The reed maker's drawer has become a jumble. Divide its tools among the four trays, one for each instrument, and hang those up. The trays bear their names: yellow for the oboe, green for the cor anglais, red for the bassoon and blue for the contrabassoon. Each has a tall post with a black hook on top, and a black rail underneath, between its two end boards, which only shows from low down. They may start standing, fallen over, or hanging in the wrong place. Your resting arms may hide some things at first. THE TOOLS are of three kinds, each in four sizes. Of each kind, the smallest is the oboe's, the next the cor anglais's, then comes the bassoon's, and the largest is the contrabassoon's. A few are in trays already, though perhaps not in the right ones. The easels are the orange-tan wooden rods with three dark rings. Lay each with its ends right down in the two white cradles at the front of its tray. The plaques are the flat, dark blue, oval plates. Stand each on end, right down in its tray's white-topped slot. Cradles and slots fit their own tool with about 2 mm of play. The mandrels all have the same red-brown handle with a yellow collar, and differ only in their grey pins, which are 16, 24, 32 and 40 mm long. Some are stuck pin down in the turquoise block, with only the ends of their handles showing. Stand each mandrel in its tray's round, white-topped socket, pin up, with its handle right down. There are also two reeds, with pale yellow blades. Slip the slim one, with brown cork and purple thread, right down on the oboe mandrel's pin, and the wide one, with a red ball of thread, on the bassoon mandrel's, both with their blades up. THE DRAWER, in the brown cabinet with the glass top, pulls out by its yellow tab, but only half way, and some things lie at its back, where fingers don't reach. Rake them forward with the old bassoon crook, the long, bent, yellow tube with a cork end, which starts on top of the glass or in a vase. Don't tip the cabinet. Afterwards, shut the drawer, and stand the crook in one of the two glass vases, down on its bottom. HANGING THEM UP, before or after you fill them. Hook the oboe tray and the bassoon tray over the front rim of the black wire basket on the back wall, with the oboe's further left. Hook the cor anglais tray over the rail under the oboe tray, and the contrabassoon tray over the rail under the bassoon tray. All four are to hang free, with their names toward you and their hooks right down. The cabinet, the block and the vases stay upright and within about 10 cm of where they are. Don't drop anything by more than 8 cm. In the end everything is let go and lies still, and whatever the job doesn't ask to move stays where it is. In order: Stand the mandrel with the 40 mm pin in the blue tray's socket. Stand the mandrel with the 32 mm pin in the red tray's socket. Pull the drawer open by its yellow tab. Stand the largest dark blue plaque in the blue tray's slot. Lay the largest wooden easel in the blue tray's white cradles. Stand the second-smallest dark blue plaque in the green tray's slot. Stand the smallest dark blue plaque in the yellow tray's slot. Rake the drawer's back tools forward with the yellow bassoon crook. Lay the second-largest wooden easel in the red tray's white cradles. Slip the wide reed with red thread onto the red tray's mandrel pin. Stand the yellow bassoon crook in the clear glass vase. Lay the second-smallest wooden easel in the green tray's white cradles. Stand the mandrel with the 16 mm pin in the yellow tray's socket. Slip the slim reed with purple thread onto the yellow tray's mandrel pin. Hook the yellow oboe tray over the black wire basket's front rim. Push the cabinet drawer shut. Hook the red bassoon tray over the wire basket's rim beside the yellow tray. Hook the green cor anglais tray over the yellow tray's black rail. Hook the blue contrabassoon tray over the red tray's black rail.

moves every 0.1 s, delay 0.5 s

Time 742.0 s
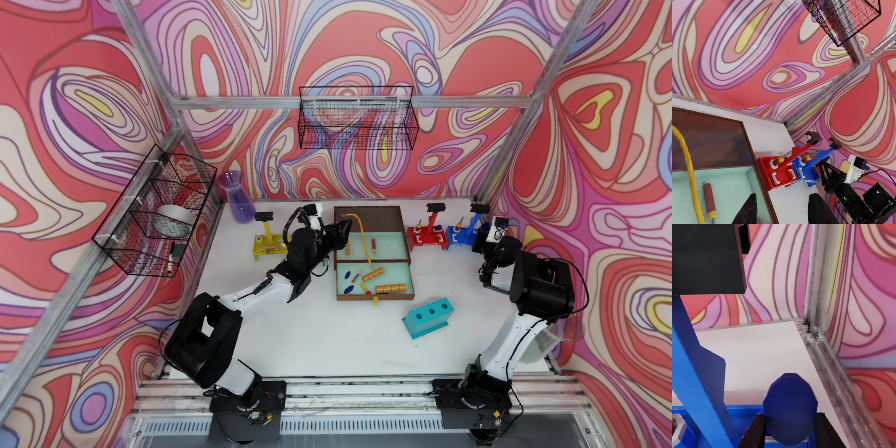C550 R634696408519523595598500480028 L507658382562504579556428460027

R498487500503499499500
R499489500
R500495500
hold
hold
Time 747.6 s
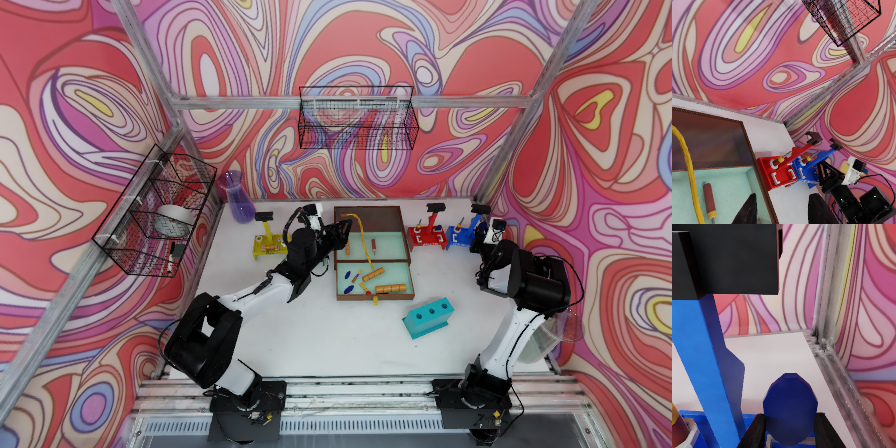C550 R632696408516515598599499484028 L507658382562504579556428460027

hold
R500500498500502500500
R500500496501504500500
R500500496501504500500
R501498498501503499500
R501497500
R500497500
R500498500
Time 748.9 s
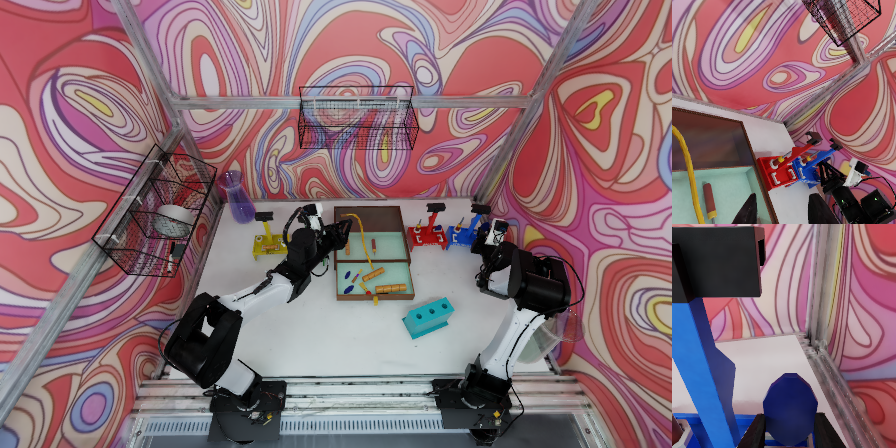C550 R633695407519513597598500480028 L507658382562504579556428460027

R498498501
hold
hold
hold
R499501500
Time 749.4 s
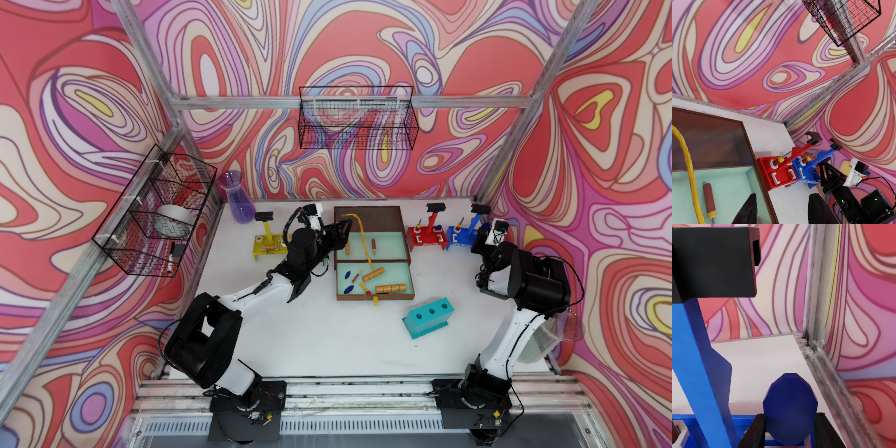C550 R633695407520513597598500480028 L507658382562504579556428460027

R498503500499500500500
R498504500
R499506500
R500506500
R500506500
R500507501
R500507501
R500507502
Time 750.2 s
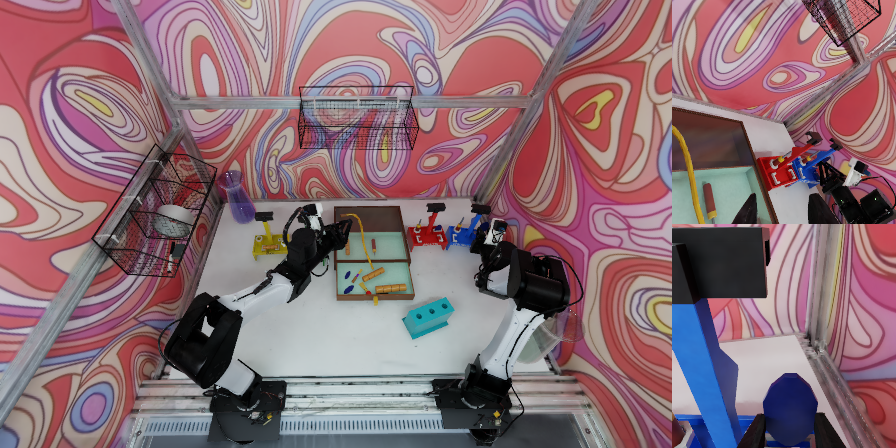C550 R632695407520513597598500480028 L507658382562504579556428460027

R501508502
R501508502
R501509502
R501507502
R501506502
R501506502
R501506502
R501506502
R501506501
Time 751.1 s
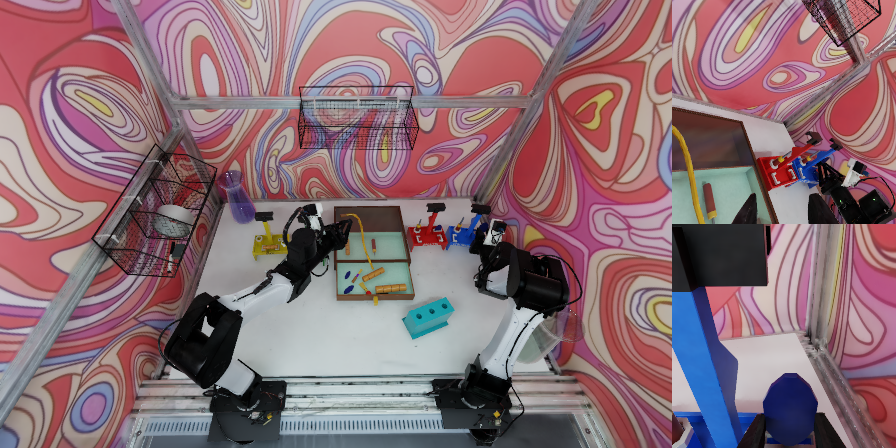C550 R632696407520513597598499480028 L507658382562504579556428460027

R500504500
R500502500
hold
hold
R500505500
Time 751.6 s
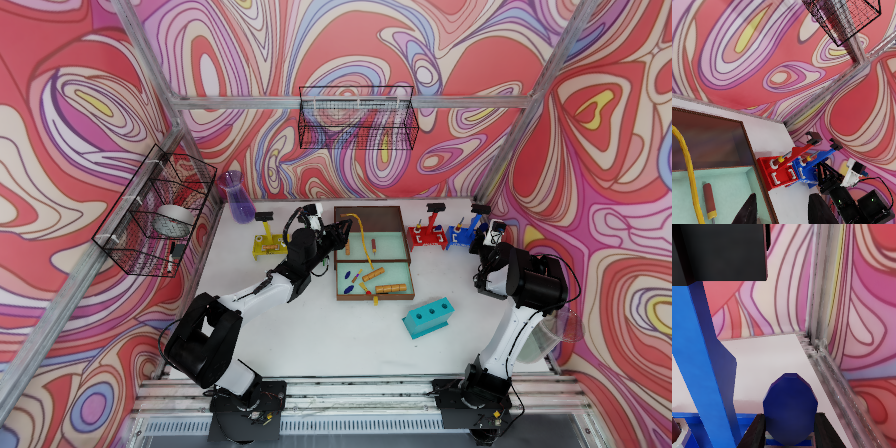C550 R633697408520513597598499480028 L507658382562504579556428460027

R500509500
R500512501
R500512501
R500503501
R500504500
R500505500499500501514
R500505500499500501509
R500505500499500502505
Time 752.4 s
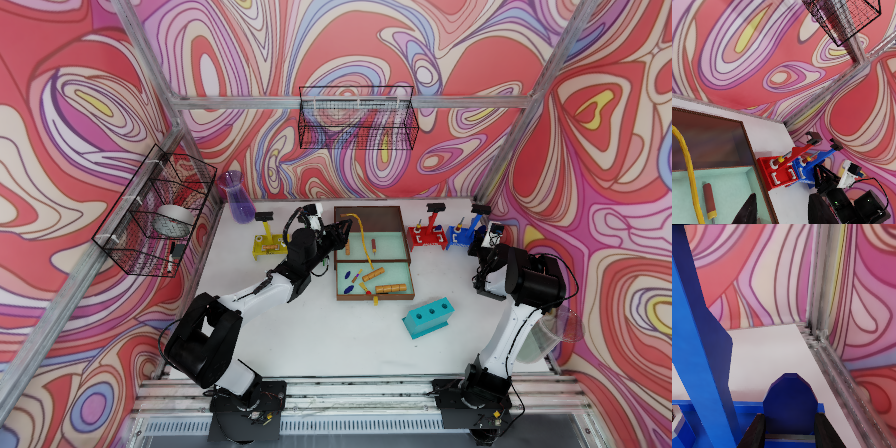C550 R633700408520514597598499480028 L507658382562504579556428460027

R500503500
hold
hold
hold
R499496494
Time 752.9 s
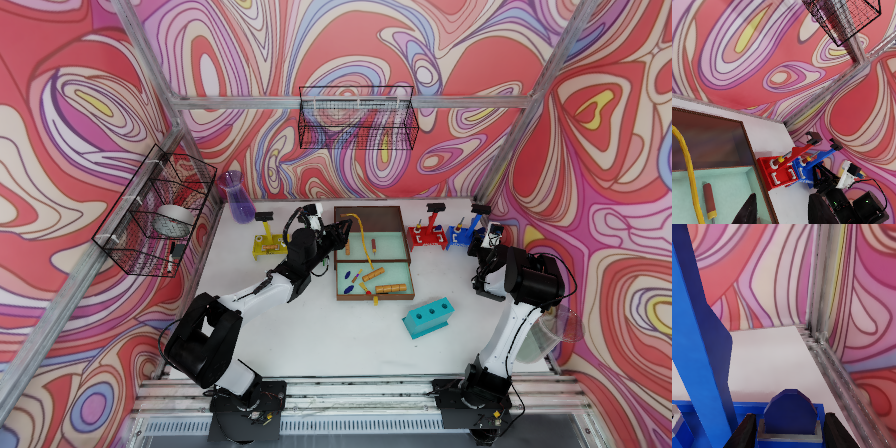C550 R633701408520514597598499480038 L507658382562504579556428460027

R498490488
R497490483
R497489479
R496488482
R497486485
R498483487503499498500
R498482487503499498500
R498481488504499498500
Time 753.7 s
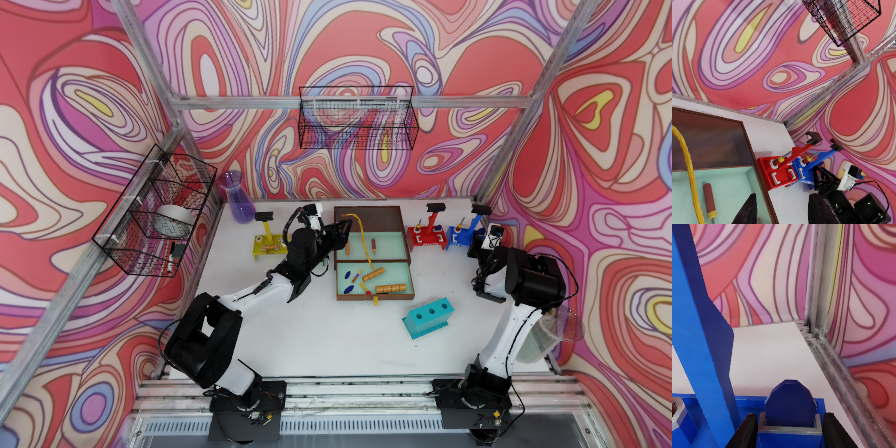C550 R632702405521517596598500479038 L507658382562504579556428460027

R498481488504499498500
R499482491504499498500
R500481494505499498500
R500481496505499497500
R500481496505498497500
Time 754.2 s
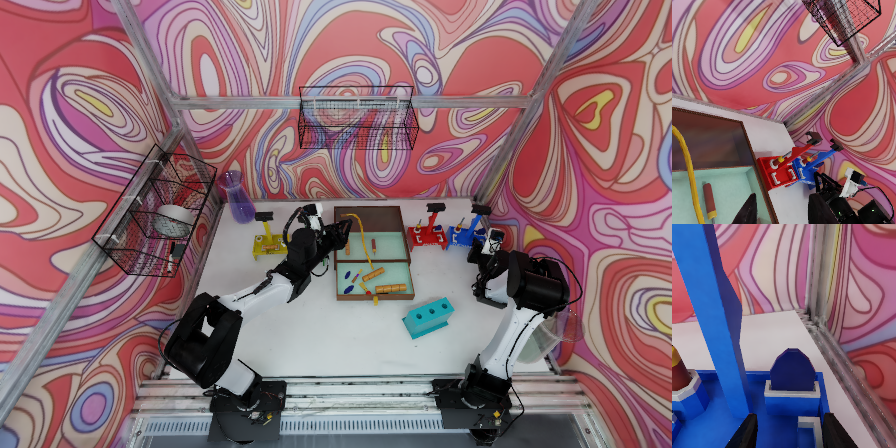C550 R631702401521519596598501479038 L507658382562504579556428460027

R500481496505498497500
R500481496505499497500
R499482497505499498500
R499488499504499498500
R499495500
hold
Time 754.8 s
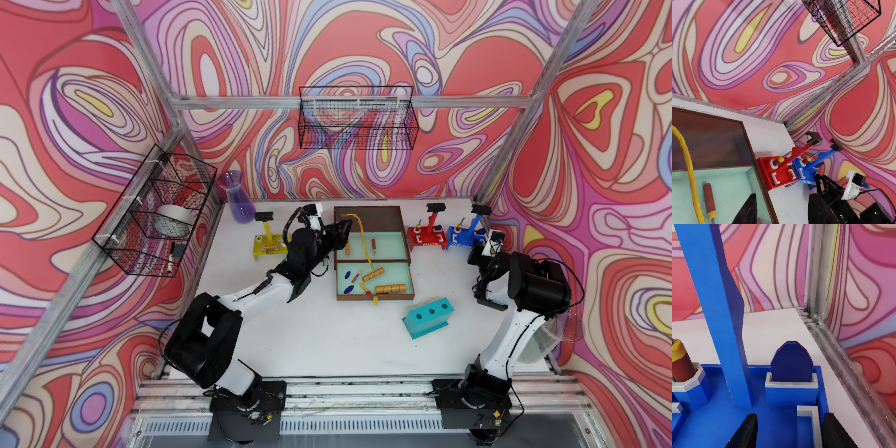C550 R631702399521519596598501479038 L507658382562504579556428460027

R500502499
R500503499
R500503500
hold
hold
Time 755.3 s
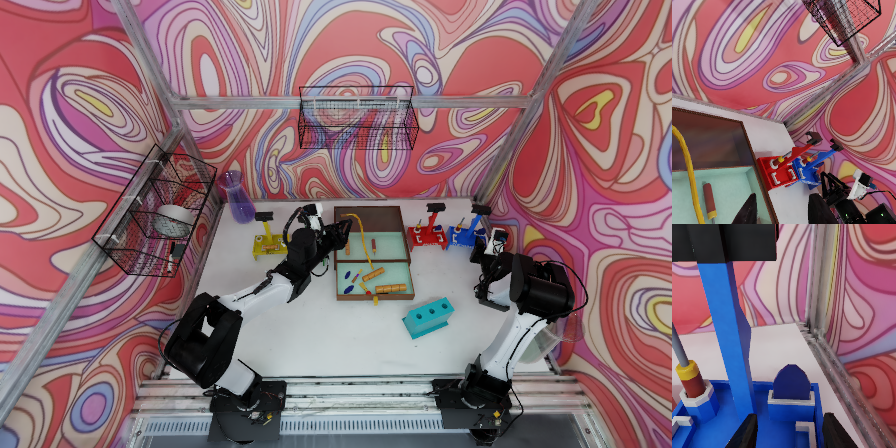C550 R630697399520514597598500480038 L507658382562504579556428460027

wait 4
R488497494496495497494
R475493487492489495494
R473492486491489495500
R468489484490485493500
R462496483487483492500
R455503479483479491500
R452504479482477491500
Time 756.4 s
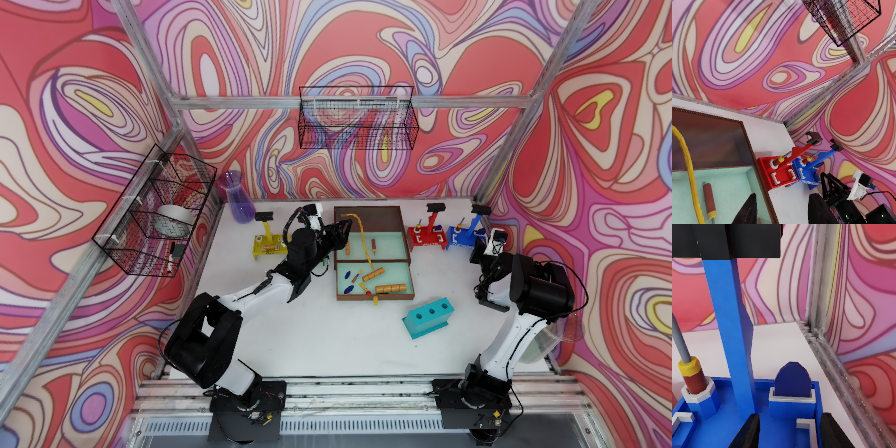C550 R628696396517516597599496484032 L507658382562504579556428460027

R454508479481477491500
R455513478479477491500
R456514478479476491500
R457510479481476490500
R459508479482476490500
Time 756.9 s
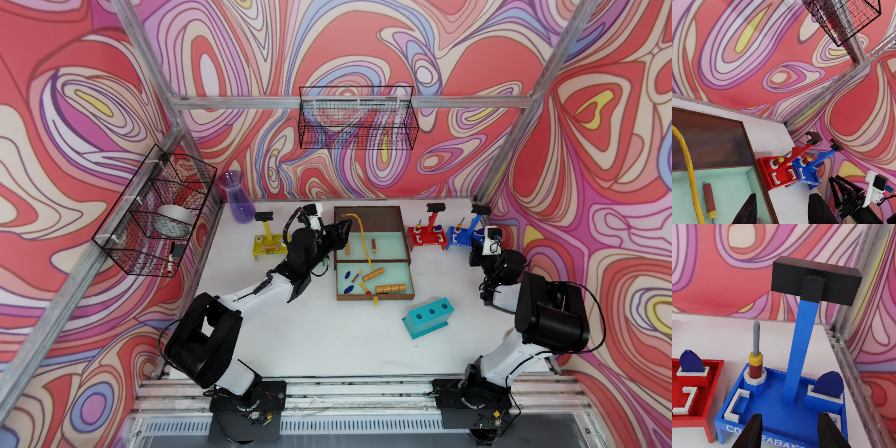C550 R617687391502523597599484501032 L507658382562504579556428460027

R459509478482475490500
R460510478482476491500
R460509477482476491500
R460510475483476491500
R461509474483475490500
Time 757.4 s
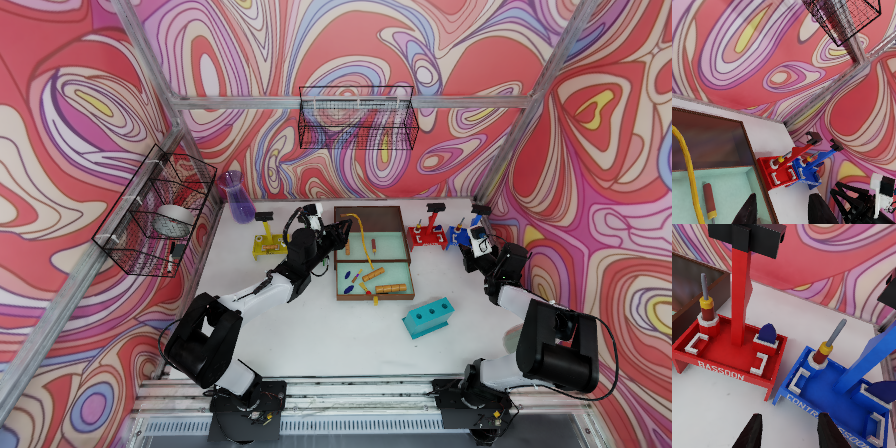C550 R602687385482541589591473530032 L507658382562504579556428460027

R462510474484475490500
R463510474484476491500
R464514473483476491500
R465518473482477490500
R466520472481478489500
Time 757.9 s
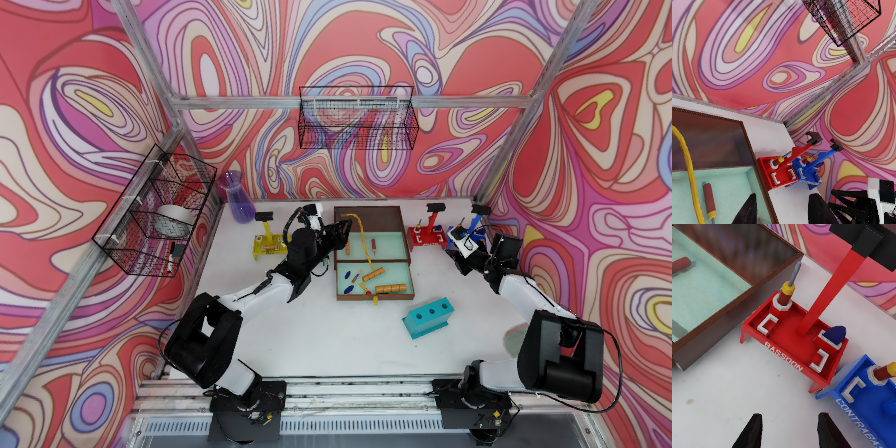C550 R589689380467559573575469559032 L507658382562504579556428460027

R467520472482478489500
R468521471482479488500
R469522471482479488500
R468523470482480487500
R468524470482480487500
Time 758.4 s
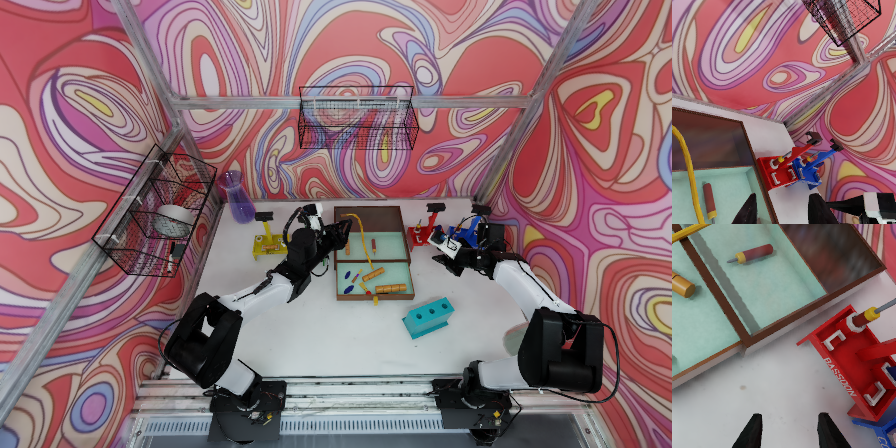C550 R574691374457574551547470583032 L507658382562504579556428460027

R469524470482481487500
R473523471483483488500
R479520474485487490500
R484516476487490492500
R488513479489492493500
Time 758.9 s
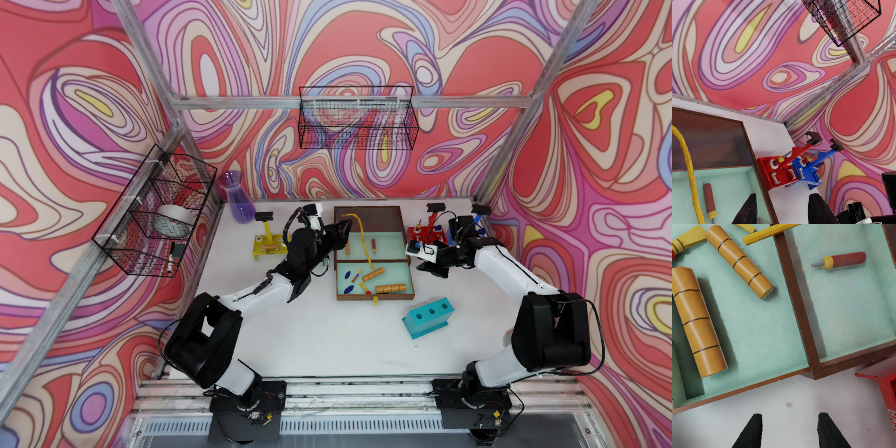C550 R561697368457586529521478595032 L507658382562504579556428460027

R490511481490493494500
R491510482491494494500
R493509484491495495500
R494508484491496495500
R495507485491496496500
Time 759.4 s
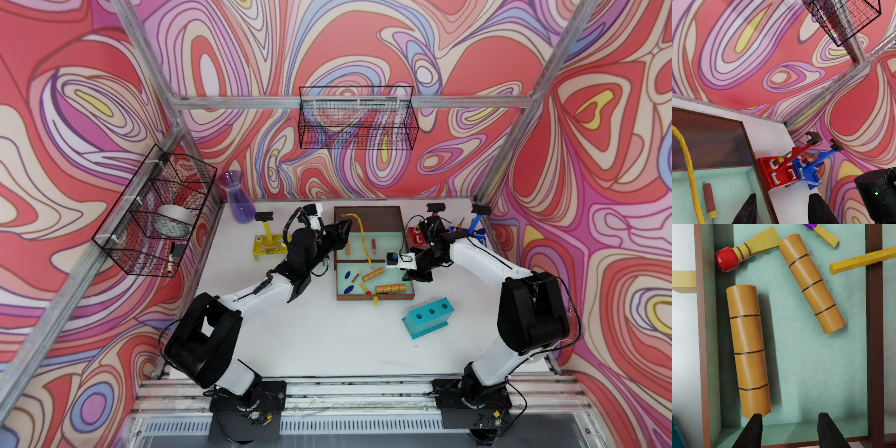C550 R550704362463592511501488599032 L507658382562504579556428460027

R495507485492496496500
R495507485492496496500
R497506485492497496500
R499504487493498497500
R501503488493499497500
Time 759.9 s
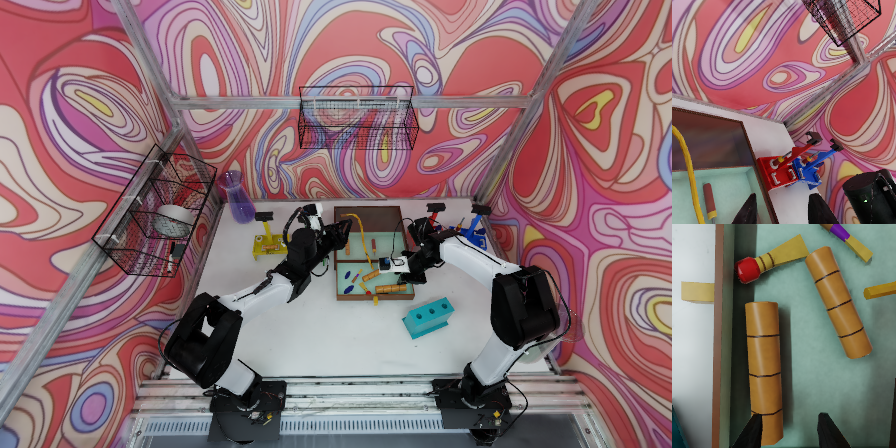C550 R547706360466594506495491599032 L507658382562504579556428460027

R501503488493499497500
R501503488493499497500
R501503488493499498500
R502503489494499498500
R502502491495499499500
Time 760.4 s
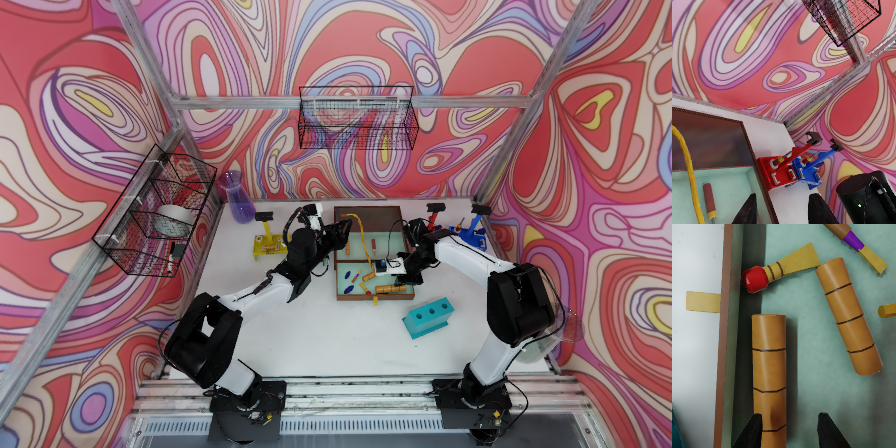C550 R545707359467594504492493599032 L507658382562504579556428460027

R501500494
R500500497
hold
hold
hold
hold
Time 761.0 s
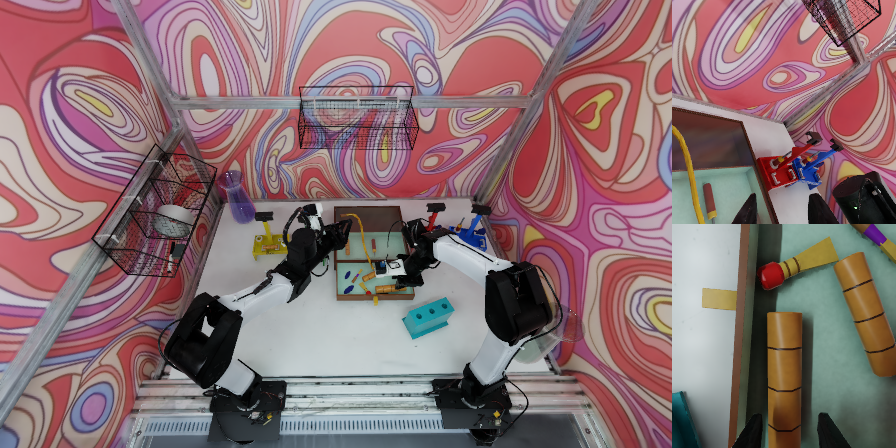C550 R545708357469595499491499600032 L507658382562504579556428460027

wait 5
R496506501
R494512500
R493516499
R494516498
R496515498
R497513499
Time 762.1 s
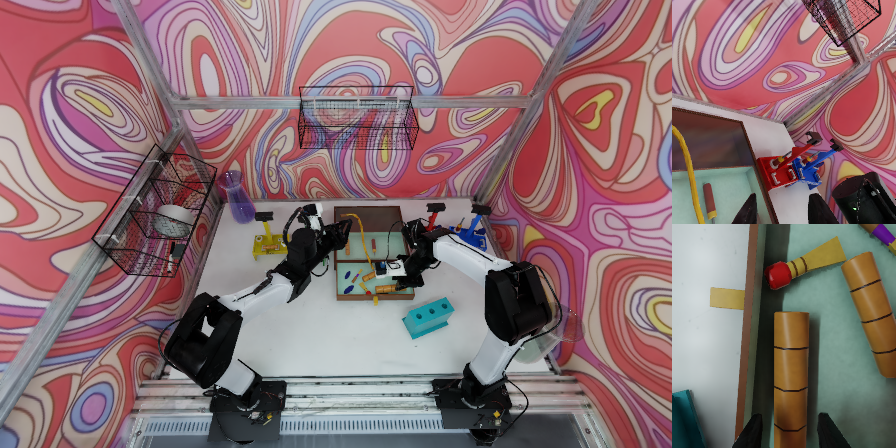C550 R545708356469595498490499600032 L507658382562504579556428460027

R497513498
R498513497
R498513497
R499511497
R499508497
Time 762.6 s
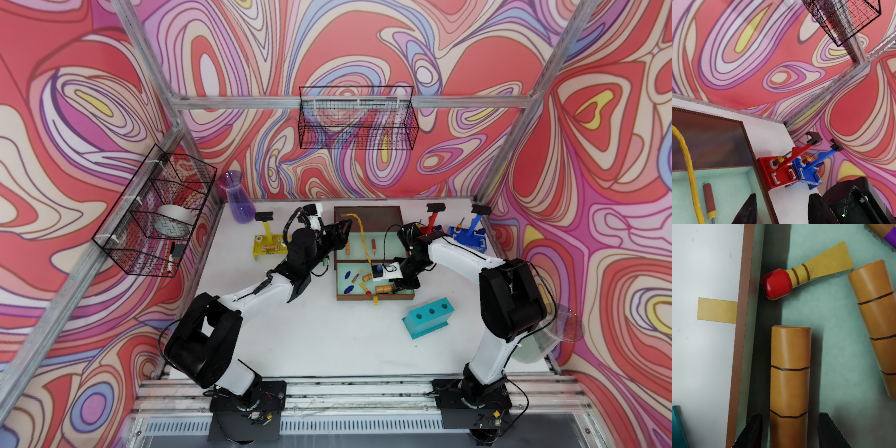C550 R543712356469595498489499599032 L507658382562504579556428460027

R500506497
R501505496
R501505496
R502505496
R501504497
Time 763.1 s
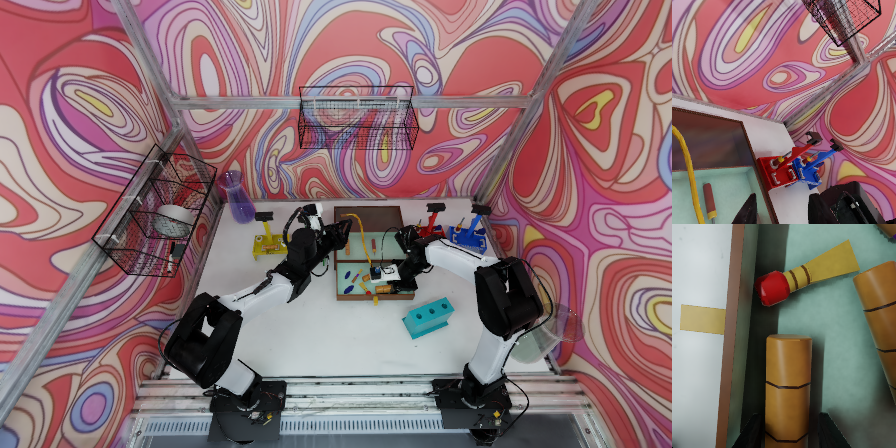C550 R542715357469595498489498599032 L507658382562504579556428460027

R501502498
hold
R500501499500501499485
R500500501500501500485
R500499501500501500492
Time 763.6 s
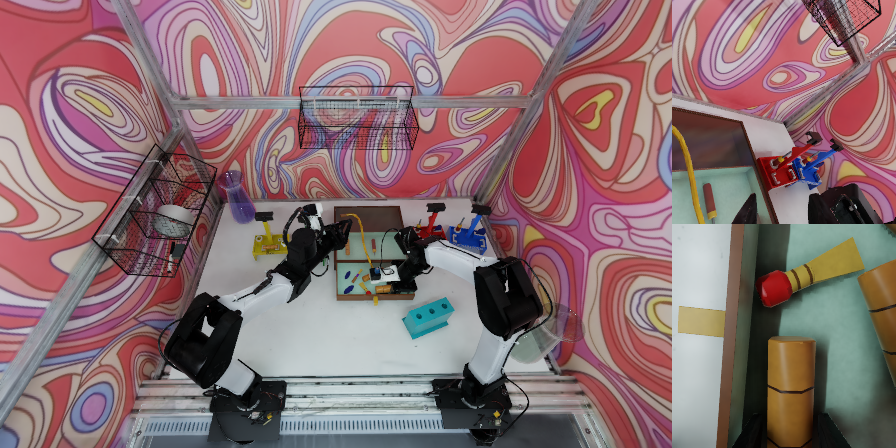C550 R542716356469595498490499599032 L507658382562504579556428460027

R501499501500500499495
R501499501501500499495
R501499501501500500495
R501499501501500500505
hold
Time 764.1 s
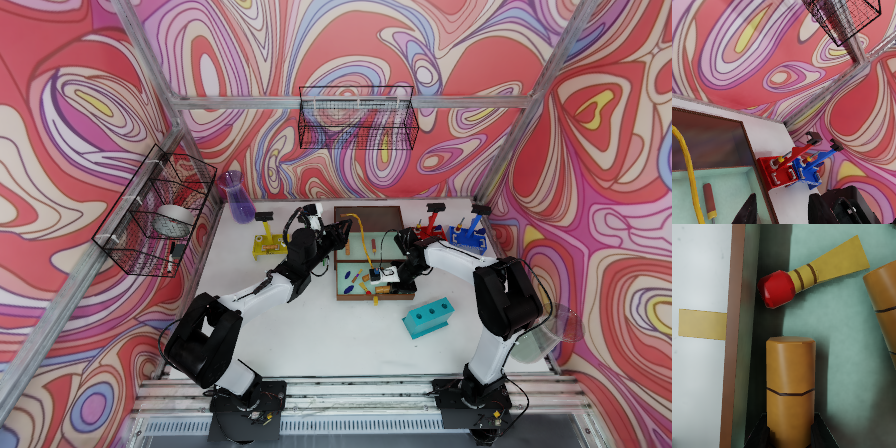C550 R542716356469595497491500600023 L507658382562504579556428460027

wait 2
R501495500
R501491500
R501475500
R501459500
R518446504505502498500
R536442506508504497500
R549457502506506497500
R554473500504507497500
R550484497502506498500
R532492495
R531498495499502500500
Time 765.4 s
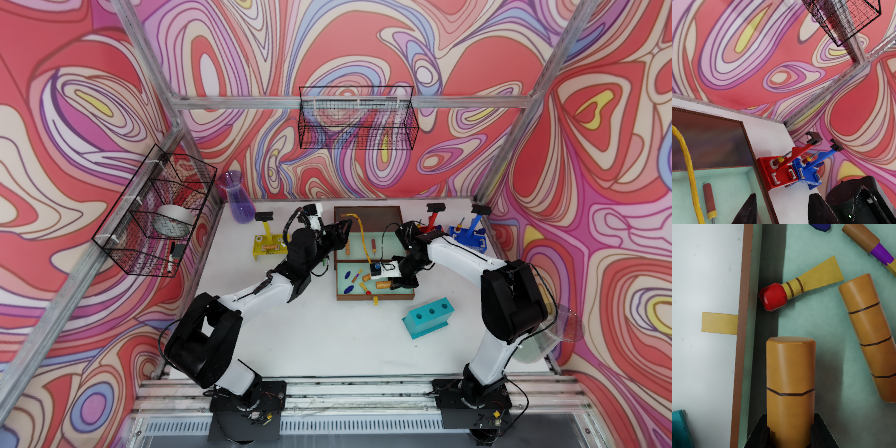C550 R544705357469595502493496600023 L507658382562504579556428460027

R534503498499504502500
R541507498499506503500
R530503498499504503500
R521508502500504504500
R517515506500504505500
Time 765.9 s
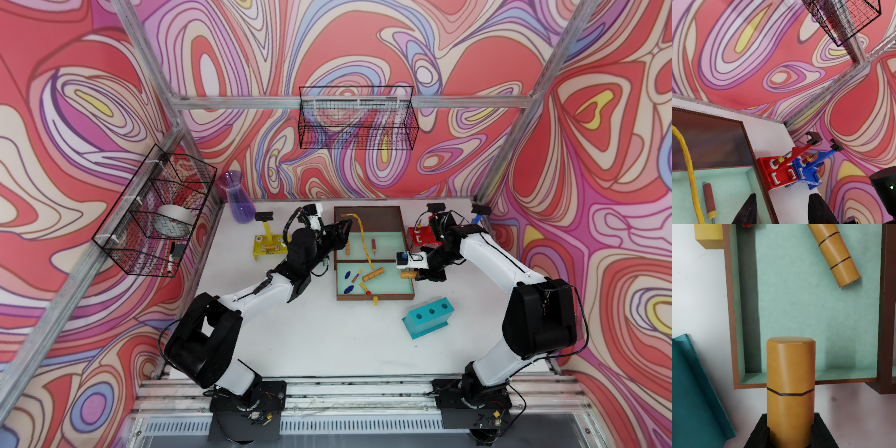C550 R563699359471595509504492600023 L507658382562504579556428460027

R522525509498507506500
R521531513498508505500
R512531514498507504500
R504525514500505504500
R501520513500504504500
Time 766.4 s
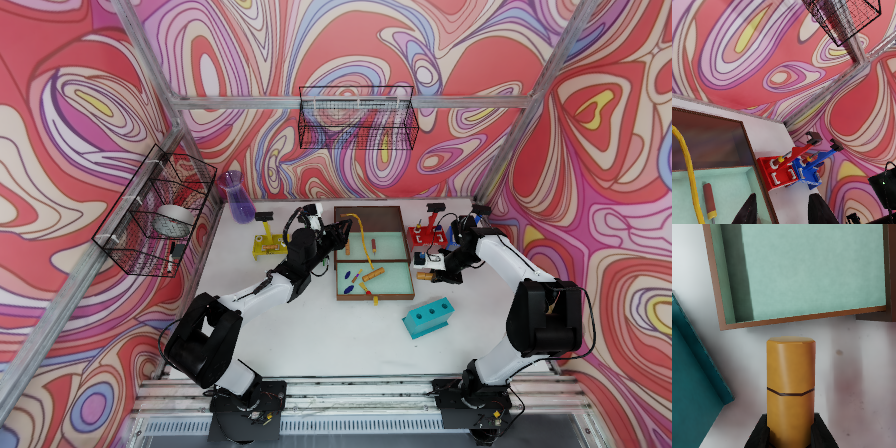C550 R575702359471595509513495599023 L507658382562504579556428460027

R501516511500504504500
R502514509500504503500
R501509506500504503500
R500508503500503503500
R499508502499502503500
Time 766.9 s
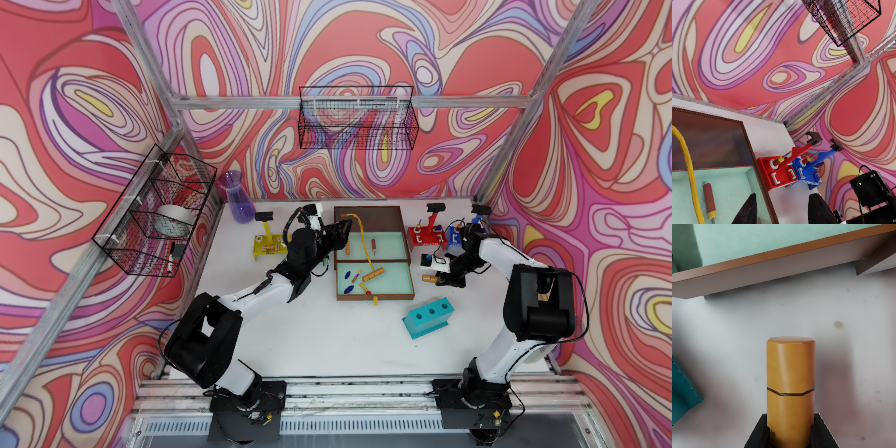C550 R582714363470595508522499597023 L507658382562504579556428460027

R499510500499501503500
R499509500499501503500
R499508499499501503500
R498508500499501503500
R498506500499501503500
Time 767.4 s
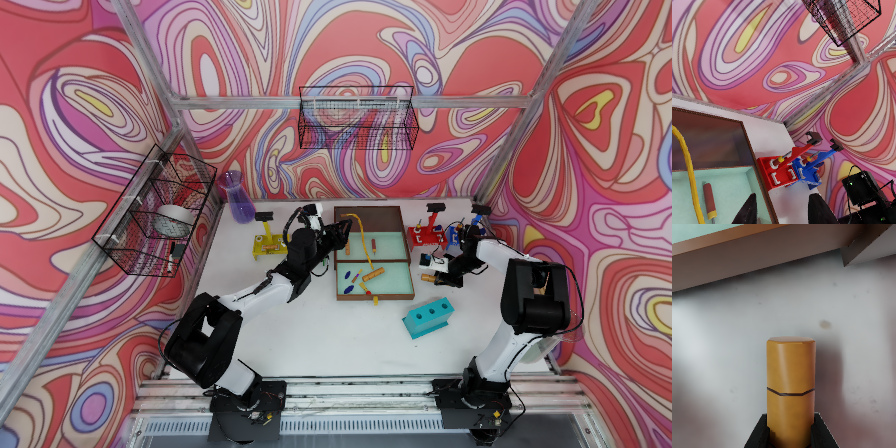C550 R583718365470595510525498597023 L507658382562504579556428460027

R498505500499501503500
R498503500499501503500
R498502499499501503500
R498502499499501503500
R498502498499501503500
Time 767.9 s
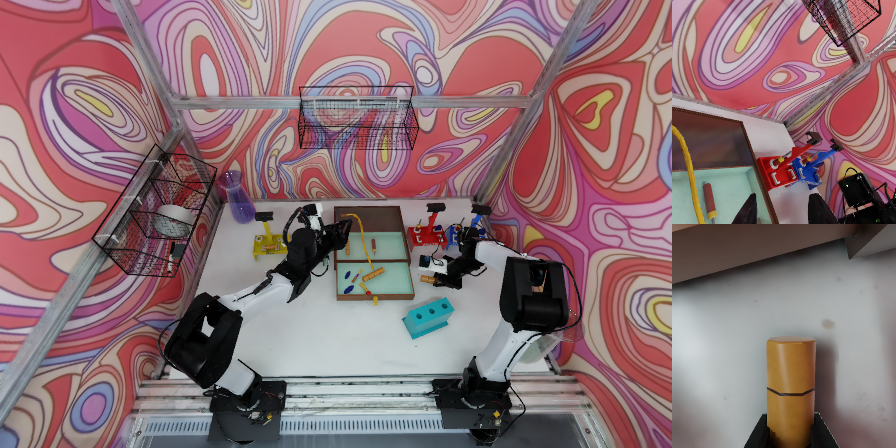C550 R583721365470595510525498597023 L507658382562504579556428460027

R499502498
R499501499
hold
hold
R499500500499500500514
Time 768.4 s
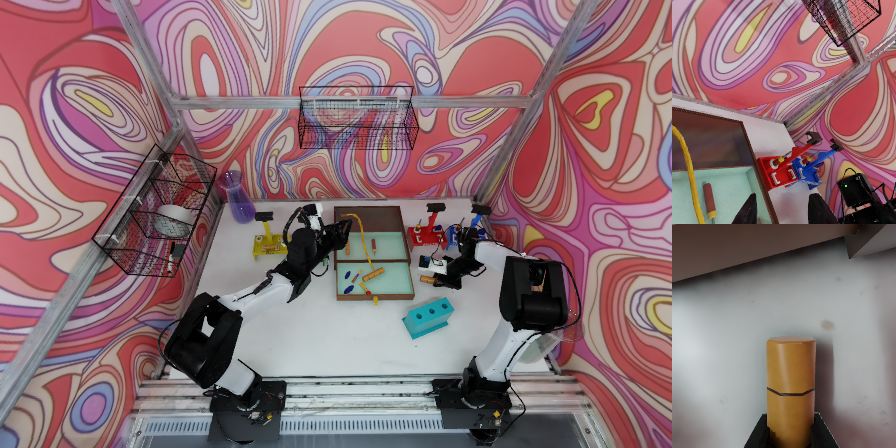C550 R583721365469594510525498597023 L507658382562504579556428460027

R500500500499500500512
R500500500500500500507
hold
hold
hold
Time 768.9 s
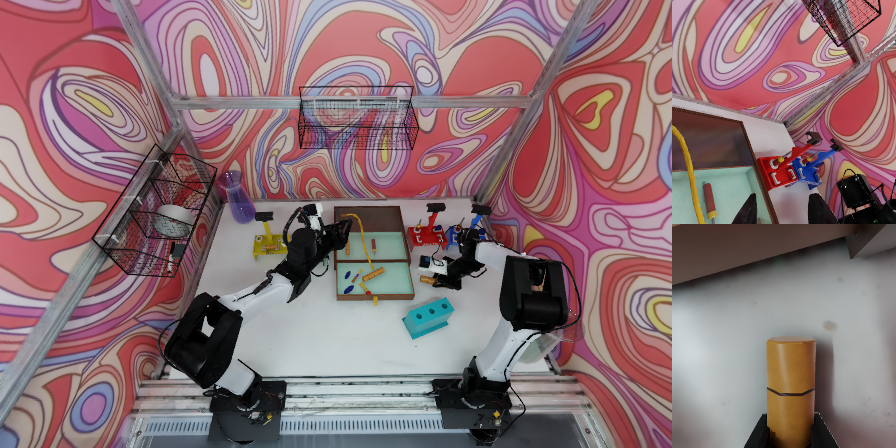C550 R583721365467594510526499596026 L507658382562504579556428460027

R503494500
R505488499
R510475498
R514463497
R511466499
R505475497502498499500
R500486496
R500492496
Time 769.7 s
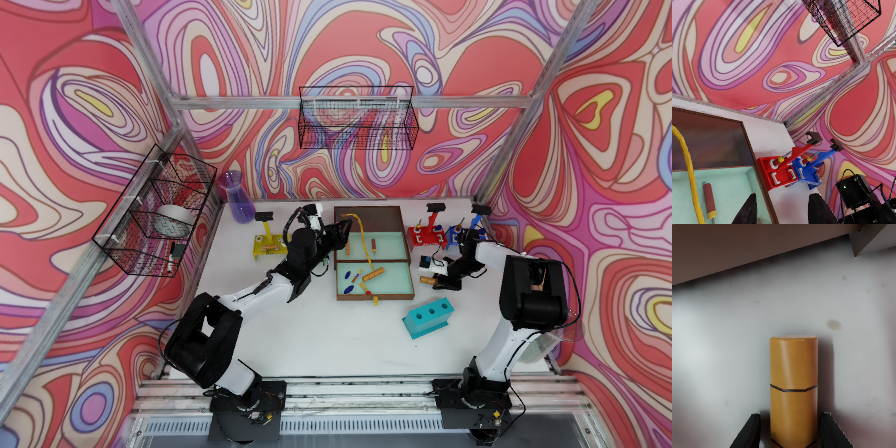C550 R583721364467594508527502596034 L507658382562504579556428460027

R501492499
R501492500502498499500
R500492501503498499500
R501493502
R501495502
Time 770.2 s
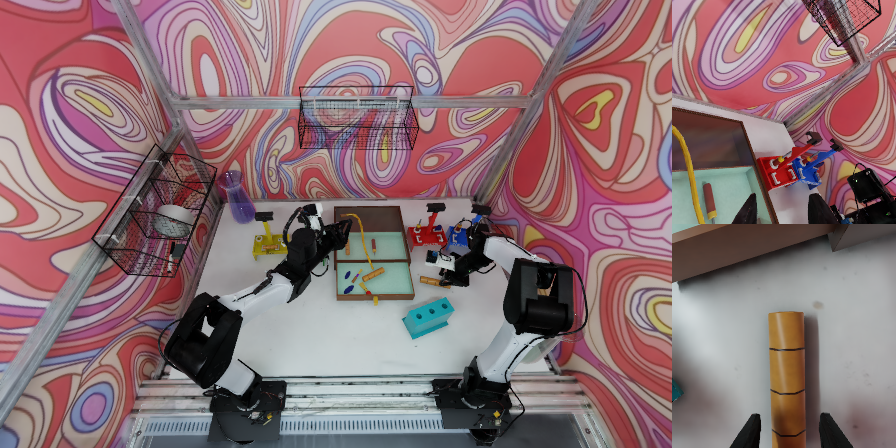C550 R586714364467594508528502596034 L507658382562504579556428460027

R501498501
hold
hold
hold
R498503500499500498505
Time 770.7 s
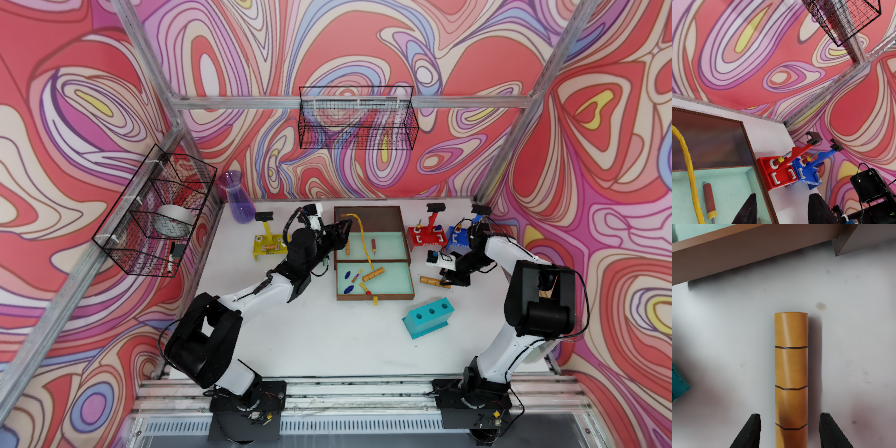C550 R586712364467594510526499597034 L507658382562504579556428460027

R496505500499500495505
R498505500499501496500
R498504501499501496500
R501504501500502498500
R502503501
R501503501
R501503501
